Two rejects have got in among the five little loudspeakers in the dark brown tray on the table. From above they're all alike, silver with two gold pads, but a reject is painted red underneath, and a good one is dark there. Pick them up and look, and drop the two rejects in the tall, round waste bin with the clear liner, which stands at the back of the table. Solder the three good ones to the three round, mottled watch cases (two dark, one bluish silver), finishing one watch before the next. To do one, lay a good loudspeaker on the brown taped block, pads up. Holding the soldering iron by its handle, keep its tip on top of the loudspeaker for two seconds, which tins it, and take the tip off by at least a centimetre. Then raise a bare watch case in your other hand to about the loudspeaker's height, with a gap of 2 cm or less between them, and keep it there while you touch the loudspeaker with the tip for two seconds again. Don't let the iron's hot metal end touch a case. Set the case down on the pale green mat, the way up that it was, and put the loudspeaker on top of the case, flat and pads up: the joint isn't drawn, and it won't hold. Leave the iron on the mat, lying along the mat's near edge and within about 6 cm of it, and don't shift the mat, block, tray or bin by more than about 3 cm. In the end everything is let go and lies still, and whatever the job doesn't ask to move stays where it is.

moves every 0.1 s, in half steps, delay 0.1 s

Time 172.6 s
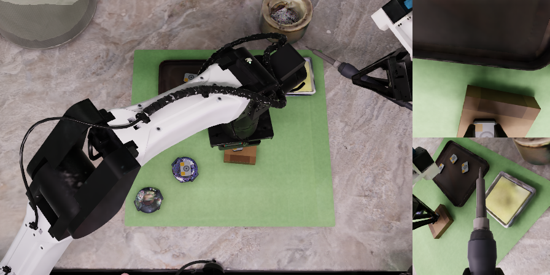C572 R556684334424563518559555559018 L509709314500600500599500513017

L495498495
L495498495
L495500497
L495500497
L495500497
L495500497
L497500497
L497500497
hold
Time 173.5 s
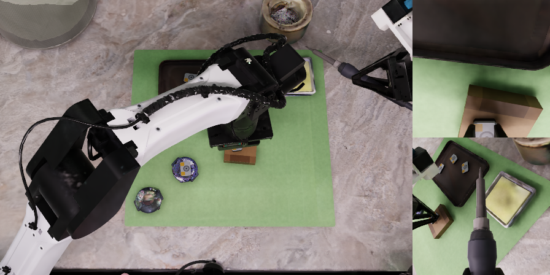C572 R556684334424563518559555559018 L509709314500600500599500513017

hold
hold
hold
L499500498499500502518
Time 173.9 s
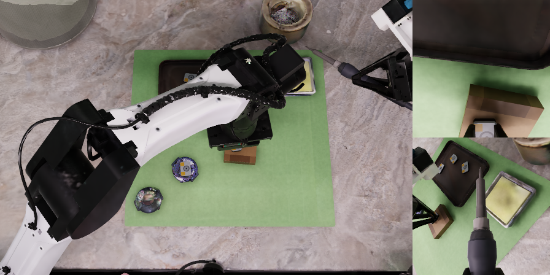C572 R556684334424563518559555559018 L509709314500600500599500513017

L499500498498500501518
L502498501500500500512
L513498509
L515498510505500495500
